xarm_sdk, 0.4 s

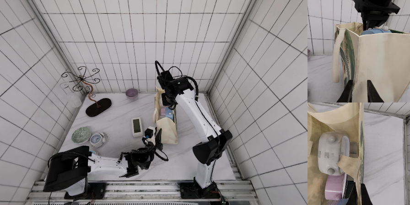R 400 -167 279, 49 -15 -86, 3 -98 19, 5. L 249 -85 216, 92 -40 3, -39 -90 18, 20. Camera -54 -59 800, 65 0 -76, 0 -100 0
right.set_servo_cartesian([400.1, -166.8, 278.9, 167.8, -28.7, 7.8])
right.set_gripper_position(48)
left.set_servo_cartesian([248.6, -85.2, 216.3, 80.1, -79.7, 76.4])
left.set_gripper_position(186)

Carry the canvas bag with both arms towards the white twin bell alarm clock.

right.set_servo_cartesian([394.7, -126.6, 267.9, 169.6, -28.3, 7.6])
right.set_gripper_position(0)
left.set_servo_cartesian([244.1, -42.4, 211.4, 81.0, -81.4, 79.1])
left.set_gripper_position(0)
